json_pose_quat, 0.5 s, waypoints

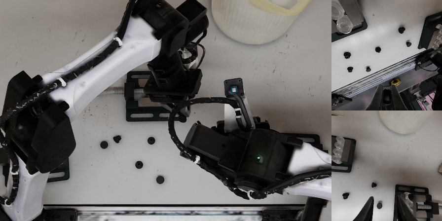R 189 -137 165, 65 -12 -75, 6 -98 21, 32. L 221 -28 149, -38 -27 -88, -20 -91 37, 10. Camera -34 3 878, 33 1 -94, 0 -100 -1
{"right": {"position": [0.189, -0.137, 0.165], "rotation": [0.088, 0.933, 0.064, 0.343], "gripper": 0.032}, "left": {"position": [0.221, -0.028, 0.149], "rotation": [0.166, 0.961, -0.135, -0.177], "gripper": 0.010}}

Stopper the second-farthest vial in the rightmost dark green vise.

{"right": {"position": [0.205, -0.110, 0.180], "rotation": [0.124, 0.867, 0.176, 0.450], "gripper": 0.033}, "left": {"position": [0.242, -0.078, 0.176], "rotation": [0.235, 0.949, 0.040, -0.205], "gripper": 0.000}}
